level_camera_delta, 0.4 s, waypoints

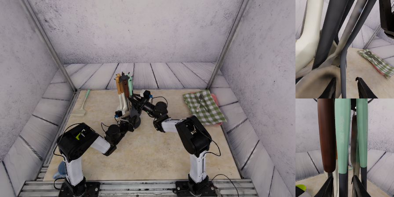R -90 613 558, -84 -27 47, 49 1 87, 28. L -95 756 522, 51 1 86, 78 -42 -45, 33. Camera 891, 0 74 67, 100 0 0

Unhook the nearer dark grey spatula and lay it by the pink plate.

R501503503499502498501 L500504500499500501501
